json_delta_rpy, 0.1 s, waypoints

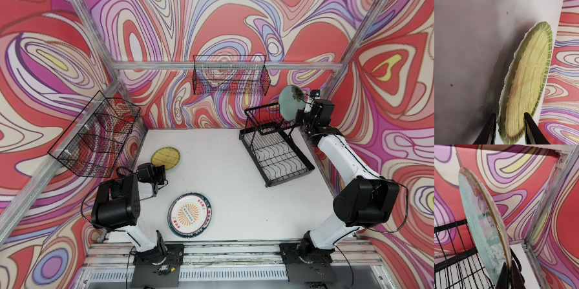R 542 -367 325, 92 -27 -28, -24 -96 13, 5. L 396 371 26, 81 -2 -58, 58 0 81, 31. Camera -51 62 794, 63 0 -77, -1 -100 0

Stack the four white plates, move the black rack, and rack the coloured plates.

{"right": {"position": {"x": 1.2, "y": -2.9, "z": -16.0}, "rotation": {"roll": -0.4, "pitch": -0.9, "yaw": -0.3}, "grip": 0.00}, "left": {"position": {"x": 1.0, "y": 1.2, "z": 1.9}, "rotation": {"roll": 0.1, "pitch": 0.2, "yaw": 0.4}, "grip": 0.00}}
